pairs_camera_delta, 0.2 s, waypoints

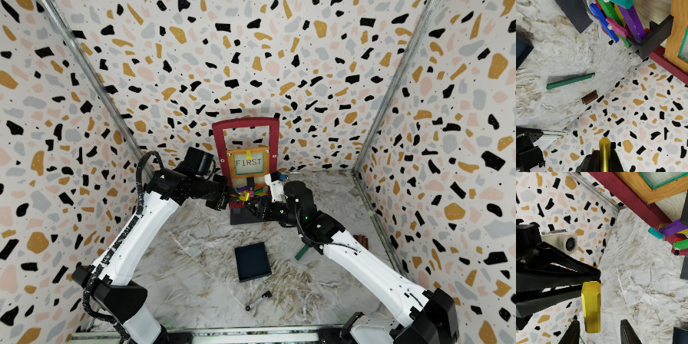R -24 102 649, -82 -10 57, 53 24 81, 31. L -70 81 668, 64 25 73, 25 -96 11, 6. Camera 865, -2 -68 -73

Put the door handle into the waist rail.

R: position x=-8 y=-12 z=+1 rotation rx=+1.5 ry=-0.5 rz=+1.8 grip=-1 | L: position x=+0 y=+0 z=+0 grip=-6
